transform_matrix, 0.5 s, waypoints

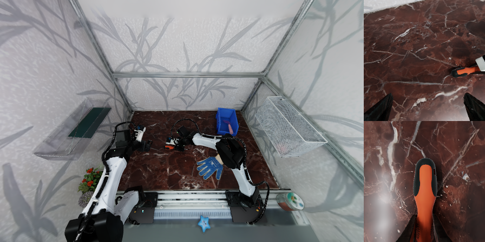R 327 117 12, 3 59 -80, 100 -7 -1, 22. L 301 302 168, 67 -20 -72, -28 -96 1, 92. Camera -45 62 789, 64 0 -77, -1 -100 0
right matrix: 0.067 0.997 0.034 0.327 0.802 -0.074 0.593 0.117 0.594 -0.012 -0.805 0.012; gripper: 0.022
left matrix: 0.689 -0.276 0.671 0.301 -0.193 -0.961 -0.197 0.302 0.699 0.006 -0.715 0.168; gripper: 0.092

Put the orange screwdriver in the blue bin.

right matrix: 0.340 0.915 0.218 0.355 0.706 -0.401 0.584 0.052 0.622 -0.044 -0.782 0.117; gripper: 0.000
left matrix: 0.688 -0.277 0.671 0.301 -0.193 -0.961 -0.198 0.302 0.699 0.007 -0.715 0.168; gripper: 0.093
